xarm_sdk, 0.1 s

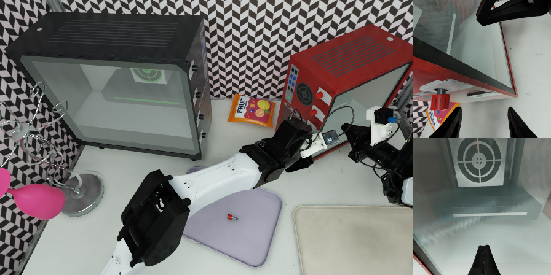R 489 -322 152, 86 51 -11, 51 -86 -2, 0. L 450 -199 129, 65 -54 -53, -75 -37 -54, 55. Camera 2 -2 725, 62 9 -78, 5 -100 -8
right.set_servo_cartesian([489.4, -321.6, 152.0, -170.0, -83.7, 20.5])
right.set_gripper_position(0)
left.set_servo_cartesian([449.8, -199.3, 129.0, -134.6, -40.7, -97.0])
left.set_gripper_position(506)

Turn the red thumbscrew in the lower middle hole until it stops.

right.set_servo_cartesian([489.3, -321.5, 152.0, -170.5, -83.7, 21.0])
left.set_servo_cartesian([455.6, -194.2, 164.5, -131.0, -55.4, -102.3])
left.set_gripper_position(509)
